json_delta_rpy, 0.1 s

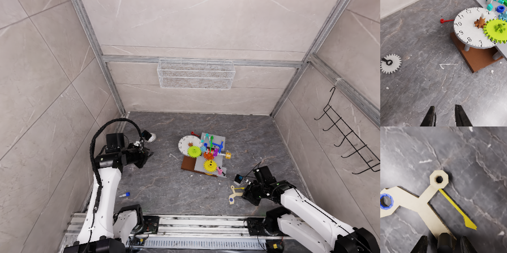R 143 -224 22, 21 27 -94, 81 -58 1, 37. L 256 261 222, 59 -46 -67, -62 -78 -1, 22. Camera -119 83 849, 65 -1 -76, 1 -100 3

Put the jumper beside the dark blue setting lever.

{"right": {"position": {"x": -0.7, "y": -0.3, "z": -0.7}, "rotation": {"roll": -0.1, "pitch": 0.2, "yaw": 0.3}}}
